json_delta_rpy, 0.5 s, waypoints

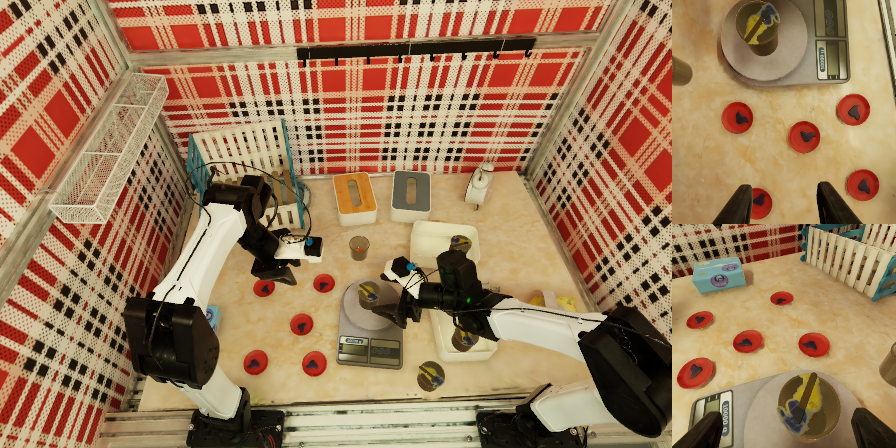R 257 -12 138, 26 88 -39, 95 -30 -5, 81. L 272 185 209, -4 -45 -89, -99 13 -2, 40. Camera -128 67 885, 62 3 -79, 1 -100 -3

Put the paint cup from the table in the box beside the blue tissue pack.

{"right": {"position": {"x": -123.0, "y": -114.7, "z": -29.0}, "rotation": {"roll": -37.1, "pitch": 6.7, "yaw": -23.9}, "grip": 0.85}, "left": {"position": {"x": -6.2, "y": 16.1, "z": 6.3}, "rotation": {"roll": -2.3, "pitch": 2.0, "yaw": 2.2}}}
